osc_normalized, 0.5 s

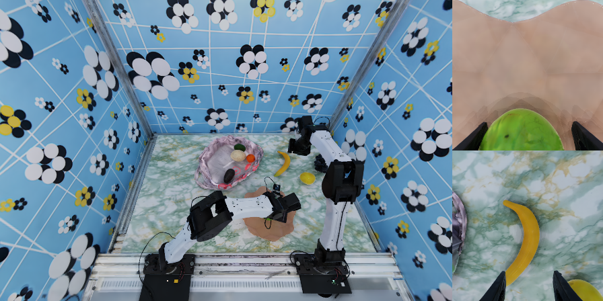R 497 -283 123, 32 2 -95, -17 -98 -8, 47. L 211 -134 39, 36 -16 -92, -30 -95 5, 86. Camera -123 72 888, 64 0 -77, 0 -100 -1

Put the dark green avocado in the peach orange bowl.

[0.000, 0.000, 0.000, 0.000, 0.000, 0.000, -0.03, -0.004, 0.135, 0.356, 0.029, 0.042, -0.021, -0.84]
